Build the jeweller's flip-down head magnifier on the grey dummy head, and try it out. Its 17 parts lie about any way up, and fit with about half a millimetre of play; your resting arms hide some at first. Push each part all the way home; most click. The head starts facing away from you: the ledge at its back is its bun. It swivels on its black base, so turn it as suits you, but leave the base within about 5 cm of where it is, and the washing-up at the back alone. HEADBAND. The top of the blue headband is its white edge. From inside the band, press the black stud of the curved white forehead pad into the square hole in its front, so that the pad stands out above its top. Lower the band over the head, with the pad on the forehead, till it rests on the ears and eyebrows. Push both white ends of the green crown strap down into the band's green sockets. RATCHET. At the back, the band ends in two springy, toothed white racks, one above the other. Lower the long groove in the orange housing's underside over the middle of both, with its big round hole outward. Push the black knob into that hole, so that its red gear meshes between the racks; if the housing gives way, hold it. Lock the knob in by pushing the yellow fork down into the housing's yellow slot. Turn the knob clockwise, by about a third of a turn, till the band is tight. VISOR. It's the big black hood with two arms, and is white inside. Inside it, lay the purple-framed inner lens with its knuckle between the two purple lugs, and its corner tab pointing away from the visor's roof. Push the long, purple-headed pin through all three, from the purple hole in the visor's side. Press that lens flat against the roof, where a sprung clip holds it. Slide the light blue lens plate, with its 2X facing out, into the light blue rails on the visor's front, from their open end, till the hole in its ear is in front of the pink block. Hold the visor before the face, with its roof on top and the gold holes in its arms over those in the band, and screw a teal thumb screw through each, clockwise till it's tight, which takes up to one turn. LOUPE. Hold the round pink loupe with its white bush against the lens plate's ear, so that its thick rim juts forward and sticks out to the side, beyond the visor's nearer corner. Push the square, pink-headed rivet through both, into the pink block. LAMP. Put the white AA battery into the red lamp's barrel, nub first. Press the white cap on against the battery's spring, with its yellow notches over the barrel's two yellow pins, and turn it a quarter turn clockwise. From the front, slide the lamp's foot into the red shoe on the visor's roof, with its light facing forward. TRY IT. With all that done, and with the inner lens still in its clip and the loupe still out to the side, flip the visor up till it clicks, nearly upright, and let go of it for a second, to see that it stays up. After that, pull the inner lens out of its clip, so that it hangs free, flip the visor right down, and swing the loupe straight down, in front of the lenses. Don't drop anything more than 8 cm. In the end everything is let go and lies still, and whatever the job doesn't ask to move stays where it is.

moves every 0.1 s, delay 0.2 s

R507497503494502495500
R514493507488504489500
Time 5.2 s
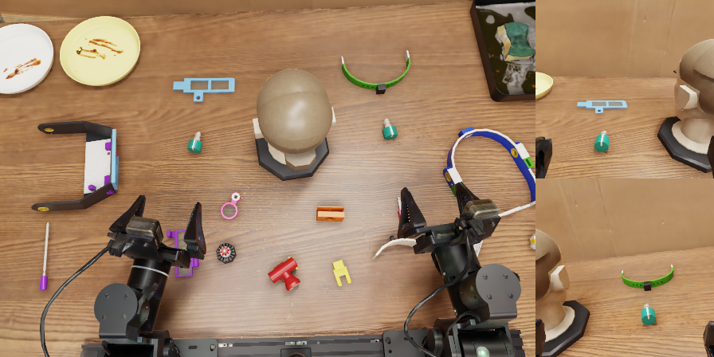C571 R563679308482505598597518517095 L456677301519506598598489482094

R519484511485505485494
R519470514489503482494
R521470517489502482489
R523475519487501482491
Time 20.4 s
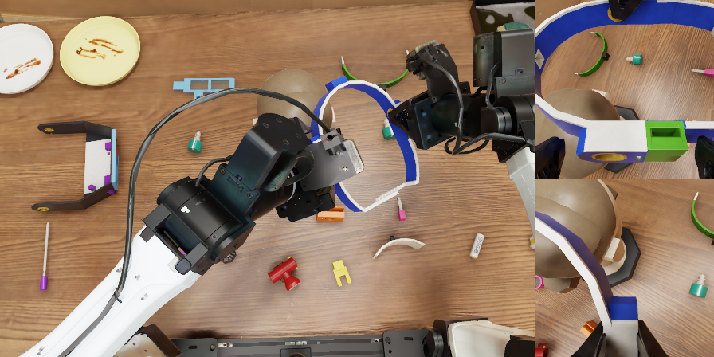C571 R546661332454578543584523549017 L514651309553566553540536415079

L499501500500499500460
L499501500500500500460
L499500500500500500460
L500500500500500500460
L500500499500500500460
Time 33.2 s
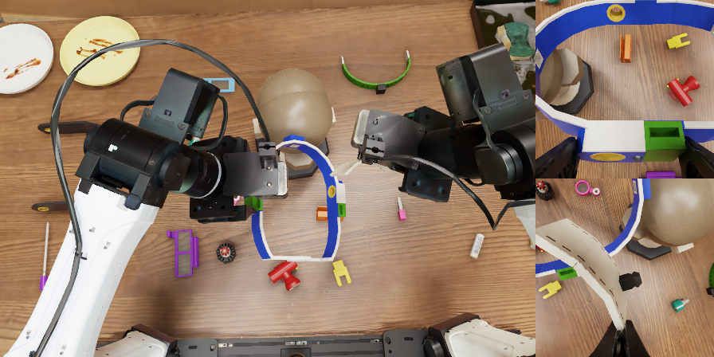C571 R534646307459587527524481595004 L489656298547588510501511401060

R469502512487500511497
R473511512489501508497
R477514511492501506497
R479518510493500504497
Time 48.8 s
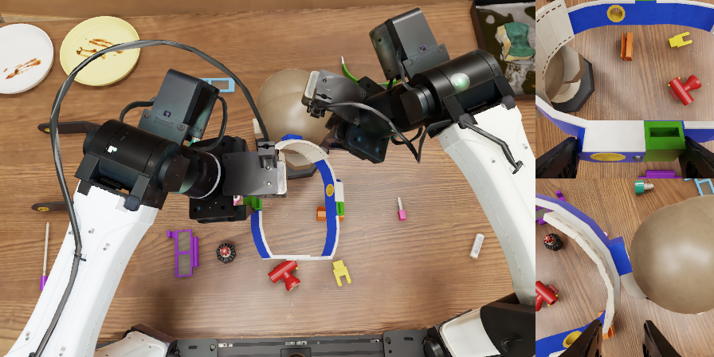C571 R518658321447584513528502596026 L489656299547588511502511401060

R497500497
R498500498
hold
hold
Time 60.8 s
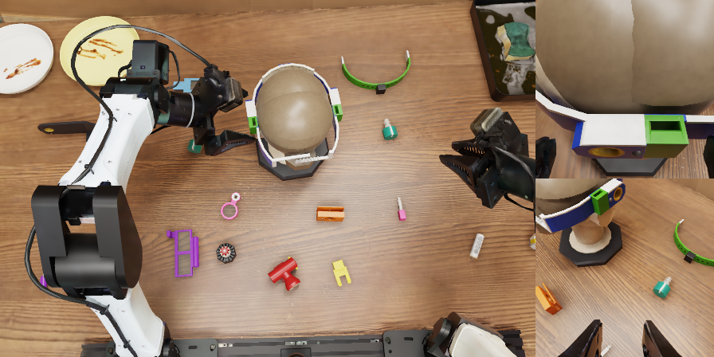C571 R567670320440557556568500573026 L486684342586550513515500401089

L500496500
L500497500
L500497500
L500498500
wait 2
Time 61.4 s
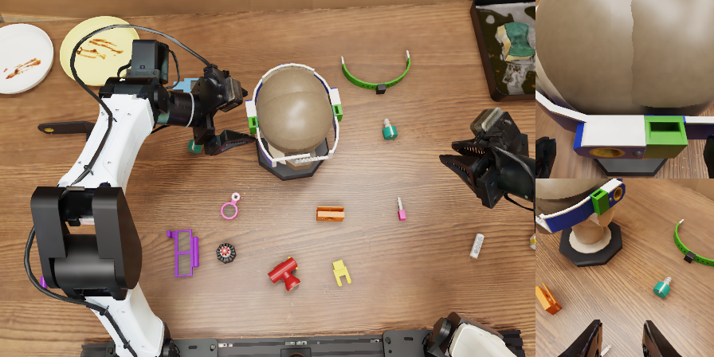C571 R567670320440557556568500573026 L486684342586550513515500401089

hold
R502510512496503498500 L488493498
R505520523493506497500 L476486496
R506530530488509497500 L467479497502499500500
R505529522487509498500 L473477505508500500500
R505528523487511498505 L476476501509497500500
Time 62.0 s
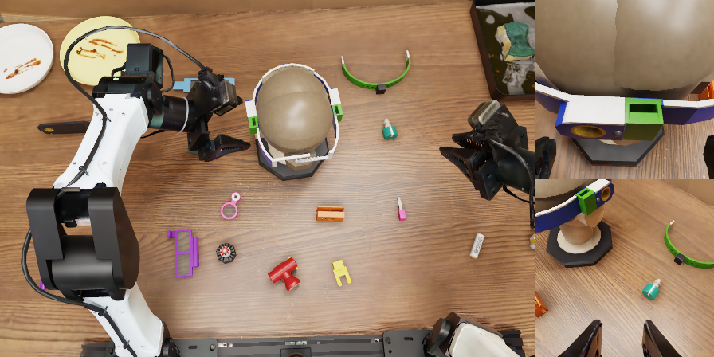C571 R568671323442557558569496572026 L484684339585551510516493402089

R505527528489512497505 L475477496507493501500
R504532533488513497500 L469477490504489502500
R504526525490512498500 L475486491501491501500
R504524527492513497505 L477494489498490502500
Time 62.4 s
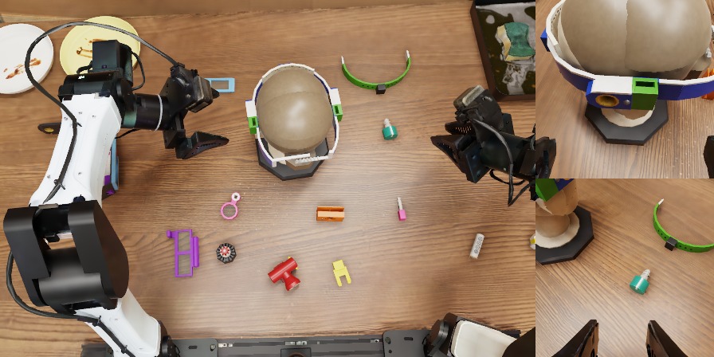C571 R569681333450565557575500566030 L473676338583552519522500402089

R502523532494515497505 L477499486496488502500
R500530535492516497500 L472497483496485502500
R502525525492514498500 L477495488497488502500
R501524527494515498500 L479497487497488501500
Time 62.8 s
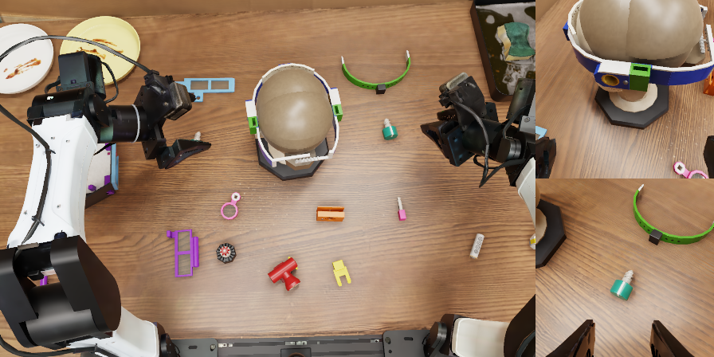C571 R568689342458570558582501558035 L465672333580553529533501406089

R499521534498517498500 L479501485496488501500
R495526537497518498500 L475502481495485501500
R498523526495516499500 L480500487497488501500
R498522527497517499507 L481501487497488501500
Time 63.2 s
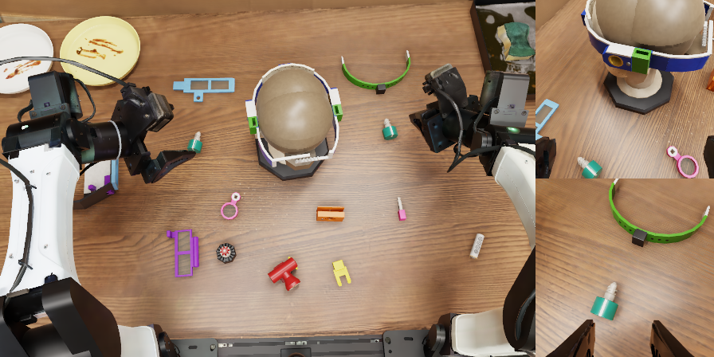C571 R566697351468573561588500547035 L459669328574555539545502411089

R496517534501519499507 L481504485496487501500
R492520534502519499500 L480505483495486501500
R495518526500516500500 L483504487496489500500
R498515522500515500500 L486506490497490500500
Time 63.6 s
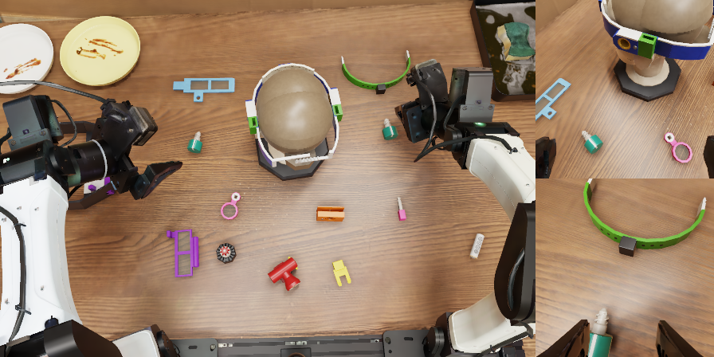C571 R563704358477574564594500535041 L453668322567556548557502418089

R498511521502514500500 L487508490496491500500
R496508521503513500500 L489508491496491500500
R496508518502511501500 L490506493497492500500
R498507516502510501500 L491507494497493499500
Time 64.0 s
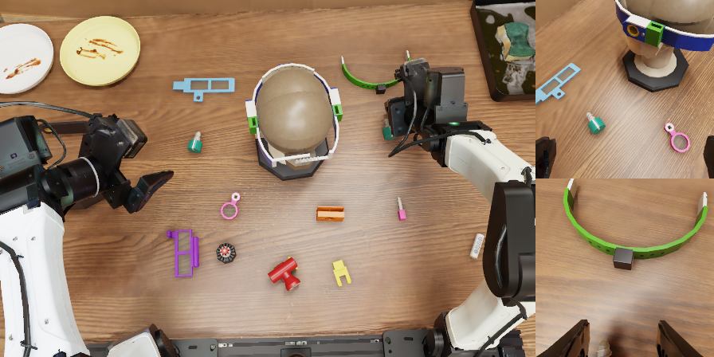C571 R561710363484573567597500523041 L449667317561558554565502424089

R498506515502509500500 L492507495497494499500
R497505514502507500500 L492507496497495499500
R496505514502507500500 L492506496497495499500
R497505515502507500500 L492506496497495499500
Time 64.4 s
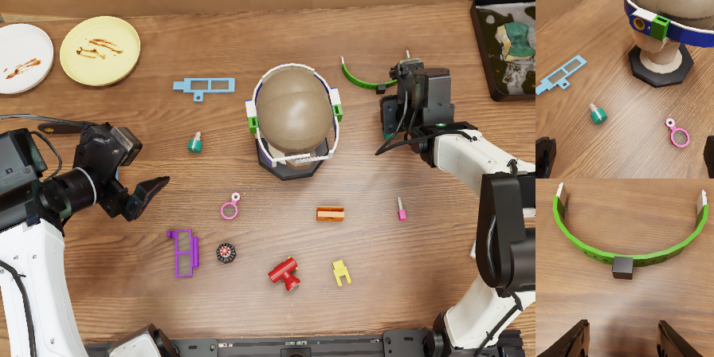C571 R559712365488572569599500517041 L448668315558558557569502428089

R498503513502506500500 L494506497497496499500
R499501512501504500500 L496507499497497499500
R500499510501503499500 L497507500497498499500
R500499510 L497507500497498499500
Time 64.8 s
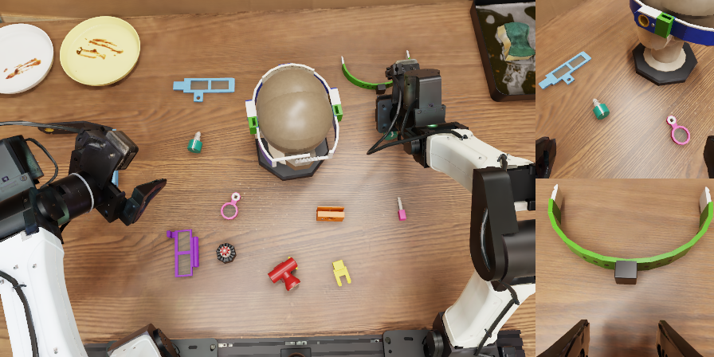C571 R558714367491571570599501512041 L446667314556558559572502430089

R500500509 L496506501
R499500508 L497506501
R499501506 L497505501
R499501503 L498505501
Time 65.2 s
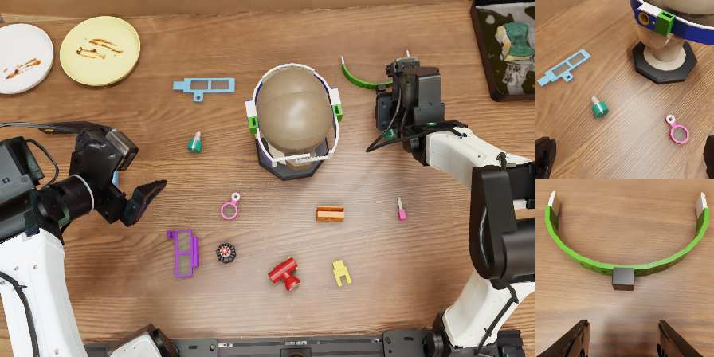C571 R558714368492571570599500511041 L446668313555558559573501431089

L498504501
L499503501
L499502501
hold
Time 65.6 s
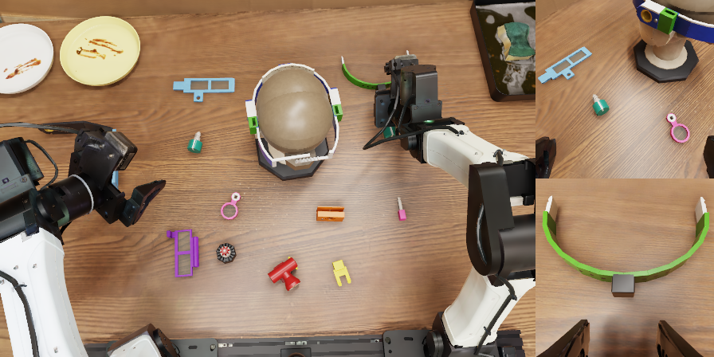C571 R558714369493570571600500510041 L445669313555559559573500432089

hold
hold
hold
R499506506
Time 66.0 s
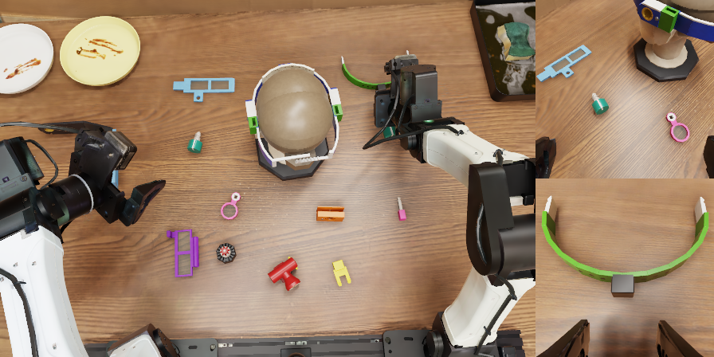C571 R558714369493570571600500510041 L445669314555559559573499432089

R499511511
R498514513501501500500
R498511512
R499506511
R500503510
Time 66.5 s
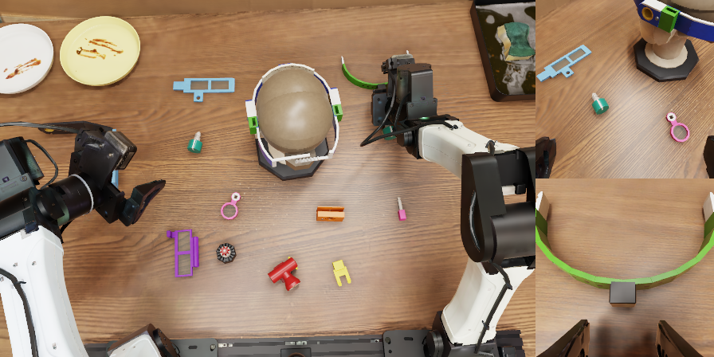C571 R557718372494571570600500509041 L445669314555559559573499432089

R500502509
R500503508
R500504508502500499500
R500504507
